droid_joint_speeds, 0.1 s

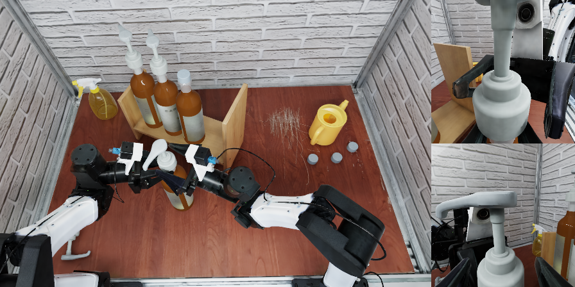R joints 51 103 47 73 -17 6, 276 106 285, 36 89 27, 93 -36 -2, 70. L joints -5 81 33 48 80 0, 275 113 249, 8 -100 0, -100 -8 1, 29. Camera -49 -22 892, 52 2 -86, -2 -100 -3

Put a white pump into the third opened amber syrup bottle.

[-0.01, -0.04, -0.04, 0.01, -0.01, 0.00, 0.20, 0.00, 0.00, 0.00, 0.00, 0.00, 0.00, 1.00]
